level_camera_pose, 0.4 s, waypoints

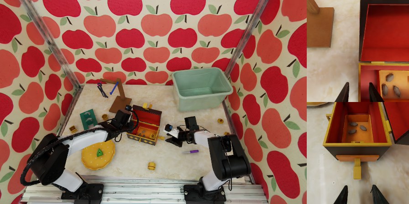R 77 839 367, -73 65 21, 28 1 96, 39. L -155 790 442, 18 77 62, 96 0 -27, 30. Camera 885, -1 79 61, 100 1 0
R519710342427565521528501596039 L461697361518577562596500473030

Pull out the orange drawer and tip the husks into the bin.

R514712344428564526530496595038 L462702360518577561596500472031
